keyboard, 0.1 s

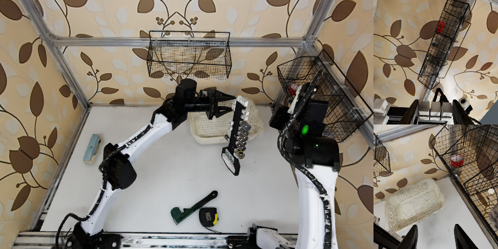R 309 484 434, 20 48 86, 93 19 -32, 46. L 161 536 529, 99 8 10, 4 -93 37, 40. Camera 889, -1 78 63, 100 1 0

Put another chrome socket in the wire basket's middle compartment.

R> a17 f10 s14 i2 q5 l1 L> x40
